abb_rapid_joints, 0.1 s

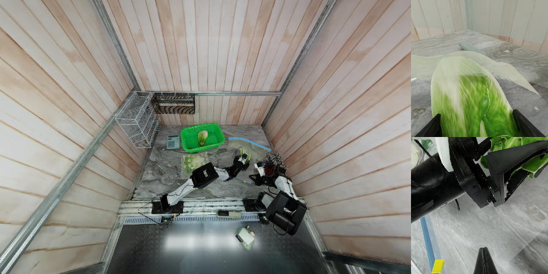R joints -37 58 22 -50 -48 -48, 174 -278 52, 48 58 -66, 34 -81 -47, 0. L joints -66 146 93 40 -24 -5, 327 -269 44, 73 -65 -21, -67 -75 0, 72. Camera -128 64 886, 63 -2 -77, -2 -100 0
T_ROB_R: MoveAbsJ [-37.1,58.1,21.6,-50.2,-48.1,-47.8], vmax, fine, tool0;
T_ROB_R: g_MoveTo 0.0;
T_ROB_L: MoveAbsJ [-66.0,146.4,92.7,40.5,-23.8,-5.5], vmax, fine, tool0;
T_ROB_L: g_MoveTo 71.6;

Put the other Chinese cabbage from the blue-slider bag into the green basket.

T_ROB_R: MoveAbsJ [-37.2,58.6,20.5,-50.1,-45.7,-48.2], vmax, fine, tool0;
T_ROB_L: MoveAbsJ [-67.9,139.8,80.1,44.8,-24.7,-5.4], vmax, fine, tool0;
T_ROB_L: g_MoveTo 65.5;
